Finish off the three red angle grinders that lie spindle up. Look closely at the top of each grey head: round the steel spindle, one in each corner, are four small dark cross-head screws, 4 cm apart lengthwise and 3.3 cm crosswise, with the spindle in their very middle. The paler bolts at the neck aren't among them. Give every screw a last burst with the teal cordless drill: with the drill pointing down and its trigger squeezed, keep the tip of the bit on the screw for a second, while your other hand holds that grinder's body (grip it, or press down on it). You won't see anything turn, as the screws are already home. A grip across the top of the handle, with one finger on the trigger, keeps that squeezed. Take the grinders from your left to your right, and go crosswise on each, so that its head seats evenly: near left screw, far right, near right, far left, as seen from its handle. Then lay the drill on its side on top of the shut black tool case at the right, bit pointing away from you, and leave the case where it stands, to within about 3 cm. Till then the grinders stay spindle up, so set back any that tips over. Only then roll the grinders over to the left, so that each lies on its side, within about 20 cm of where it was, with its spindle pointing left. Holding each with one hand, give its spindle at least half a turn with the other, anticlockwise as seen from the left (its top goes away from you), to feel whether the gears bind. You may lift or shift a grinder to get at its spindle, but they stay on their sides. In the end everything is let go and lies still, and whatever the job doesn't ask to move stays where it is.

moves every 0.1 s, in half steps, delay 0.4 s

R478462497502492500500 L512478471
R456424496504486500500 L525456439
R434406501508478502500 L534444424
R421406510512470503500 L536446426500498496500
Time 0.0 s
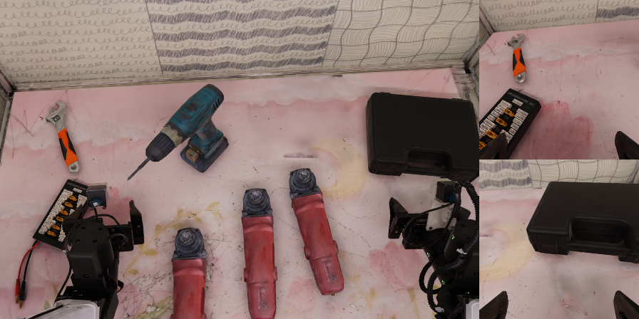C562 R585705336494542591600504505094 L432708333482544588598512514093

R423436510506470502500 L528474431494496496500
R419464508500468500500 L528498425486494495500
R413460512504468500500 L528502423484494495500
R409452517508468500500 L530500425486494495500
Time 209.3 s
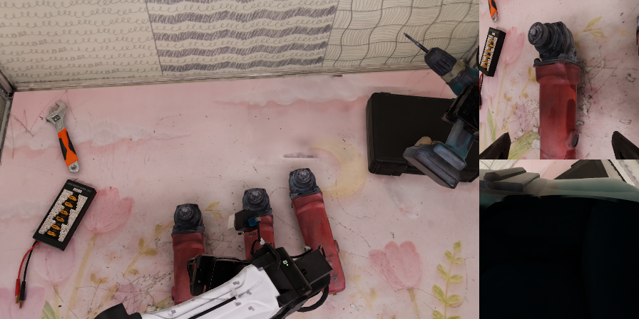C562 R602682364493592538582527449060 L486699301451574545585552507087

R497494486496504506490
R497494486496504506490
R499496488496504506490
R499496490
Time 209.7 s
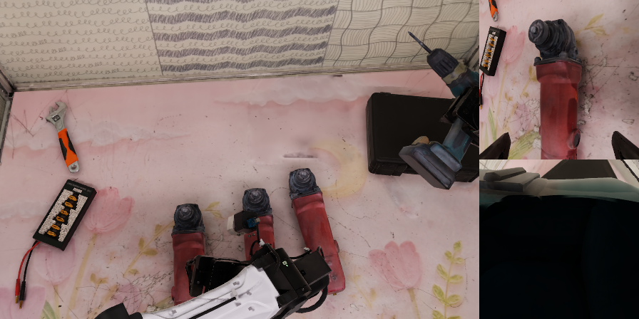C562 R602682363490593536578530445060 L485700301450574545585553507087

R500496492
R500496498
hold
hold
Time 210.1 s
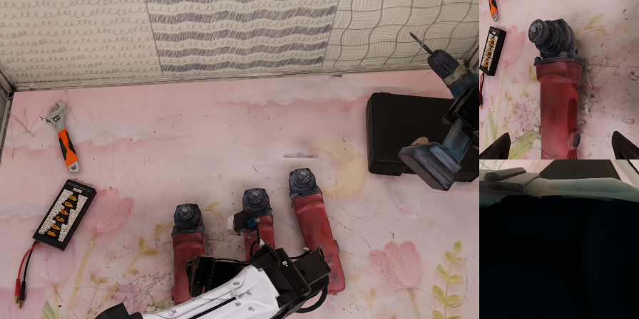C562 R601682362489593535576530443060 L485700301450574545585553507087

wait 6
R500502502498512506490
R500508504495526514490
R500512506493538520490
R500520506491546524490
R502528506487550525490
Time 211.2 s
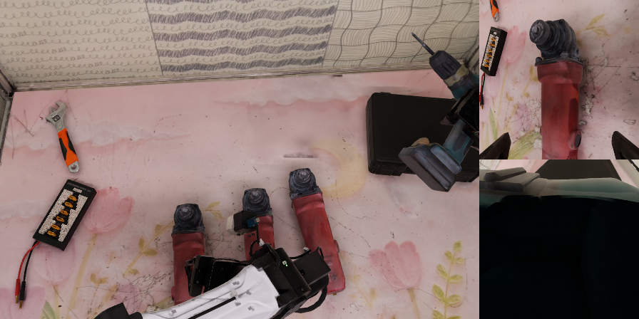C562 R601682362488593534575531442060 L485700301450574545584553507087

R502534506485552527490
R502540508485552527490
R502544506483552527490
R502544506481552527490
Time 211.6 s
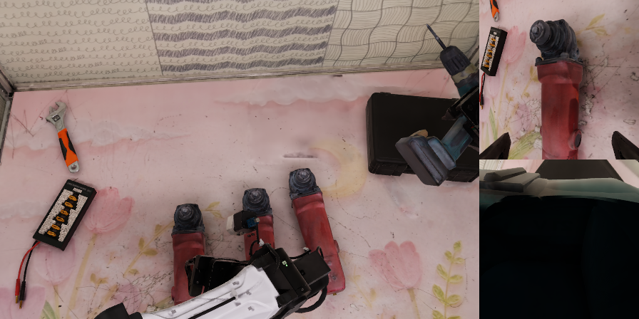C562 R601681362487593535562535430060 L485699301450574545584553507087

R502546506481552527490
R502548506479552527490
R500546504479552527490
R500554506479544523490
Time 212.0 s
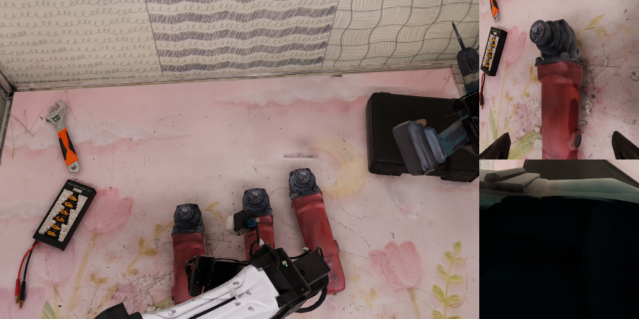C562 R601683363484593534539538416060 L485699301450574545584553507087

R500562506477534519490
R500572506477522515490
R500578506477512511490
R500576500480506507490
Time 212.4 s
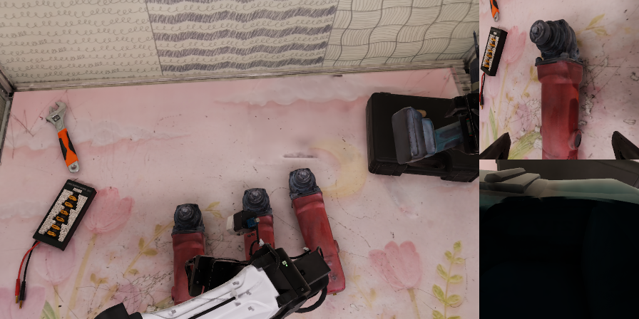C562 R602687364481593532513534407060 L485699301450574545584553507087

R500570498482504505490
R498558496484502505490
R498550496486500503490
R498546494486500503490
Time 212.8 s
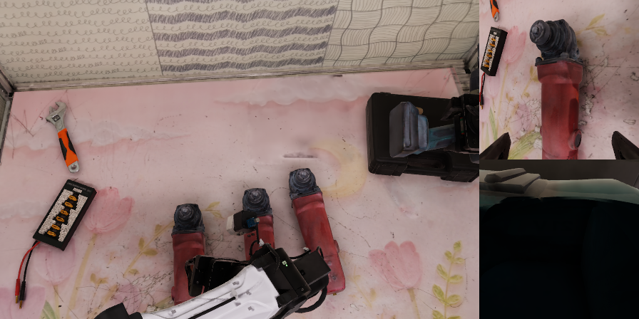C562 R602694367479594527500528404060 L485699301450574545584553507087

R497548488486500503490
R497548482484500503490
R497548478482500503490
R497552476480500503490
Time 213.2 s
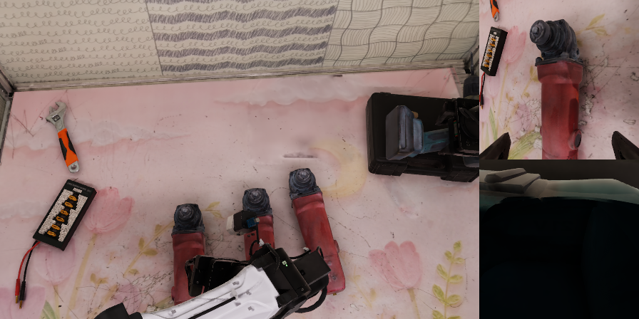C562 R602700368478595524499525403060 L485699301450574545584553507087

R497556474478500501490
R499552474480500501490
R499542476482500501490
R499530478486500499534
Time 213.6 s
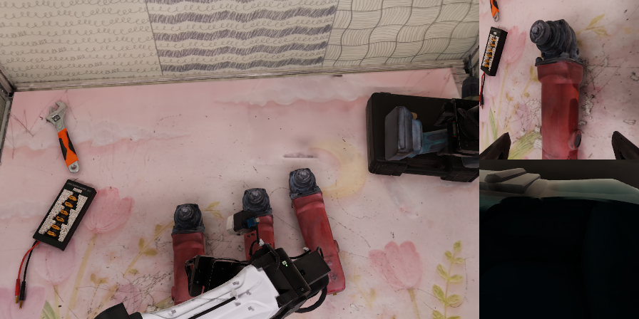C562 R602702368478595523499524403060 L485699301450574545584553507087

R499526478486500499534
R499526478484500499528
R502532468480500499500
R502510456482502499500
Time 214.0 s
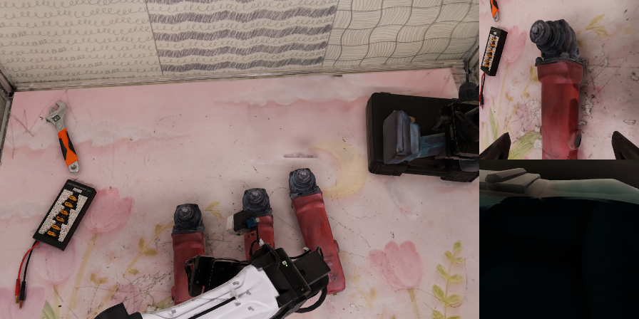C562 R602704368478595521498521402062 L485699301450574545584553507087

R503492442482502499500
R500466428484502497500
R496446422488502495500
R489456411484500497500
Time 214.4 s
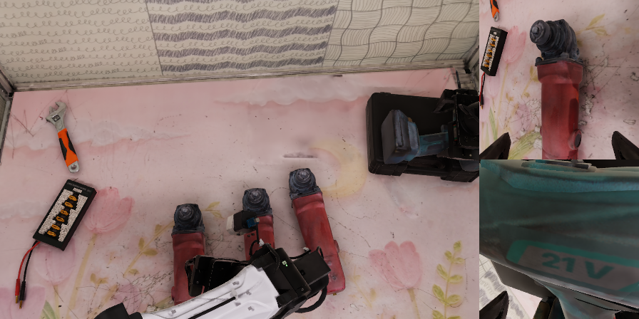C562 R602700371477593527499528404093 L485699301450574545584553507087

R483472407482500497500
R477498401476498499500
R471512394472498499500
R480532419472498499500
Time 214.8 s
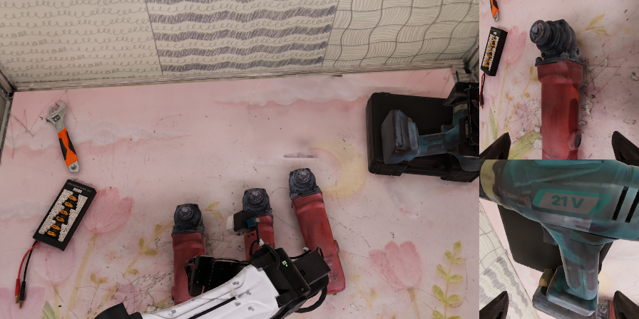C562 R601686366477591534499534406093 L485699301450574545584553507087

R489548443472500499500
R492564462470500498500
R494578466468500498500
R494576466468498498500
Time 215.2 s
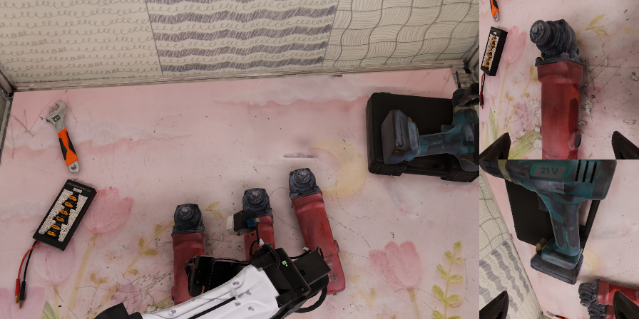C562 R599673356478590537499538407093 L485699301450574545584553507087

R494576468468498498500
R495564472472498499500
R499552478478500499500
R505542486482500499500
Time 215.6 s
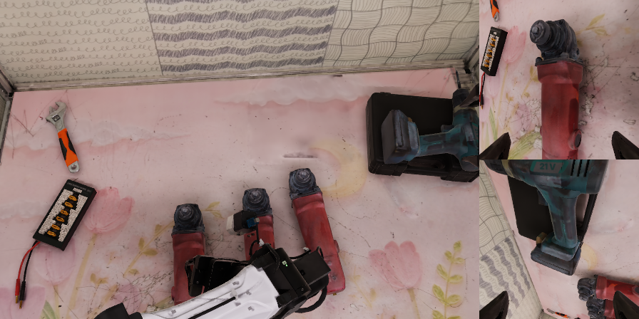C562 R598671354478590538499538408093 L485699301450574545584553507087

R504526492490500499500
R504508498
R502496500
R502494500
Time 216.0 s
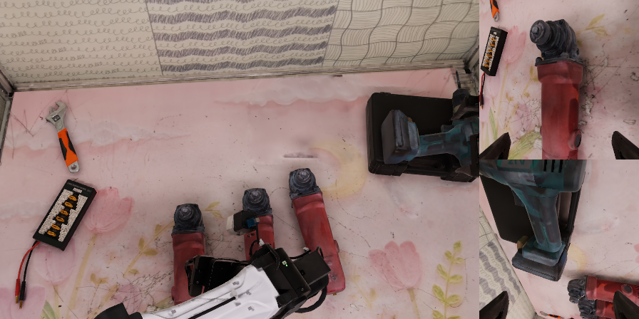C562 R597677350477593529499529404093 L485699301450574545584553507087

R502494500
R502494500
R502494500
R500494502
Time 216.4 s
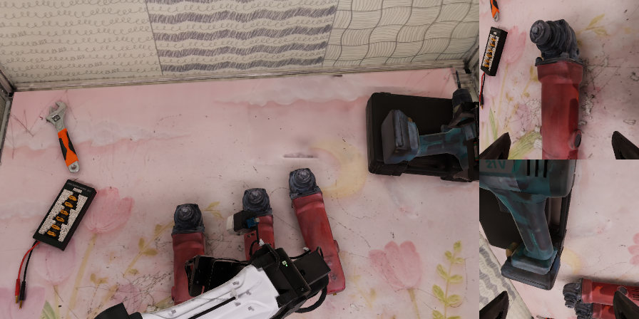C562 R597680350477594525499525403093 L485699301450574545584553507087

R500494502
R500494502
R500494502
R498494502
R498494500 L486524509500502500500
R500494500 L471546519500504500500
R500496496 L459566526
R498496494 L464570532502506496500
R497494488502498500500 L480562533504506492500
R497490488504496500500 L490554530506508492500
R495488484508492498500 L499540528508508492500
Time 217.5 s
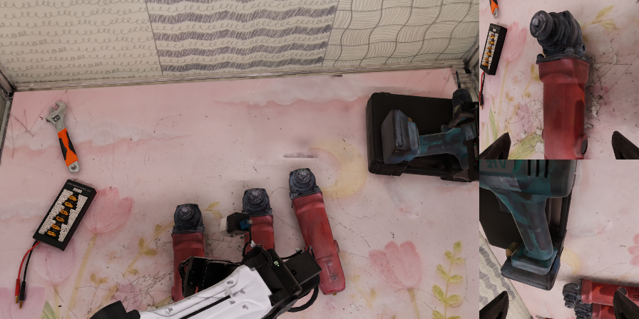C562 R597680350477594525500525403093 L480704301448573544583555506087

R493490484510488499500 L501532524506506492500
R489492481514480501500 L507518520506506494495
R487492483518474501500 L511508517506504494495
R485494483522468501495 L511502513504504496495
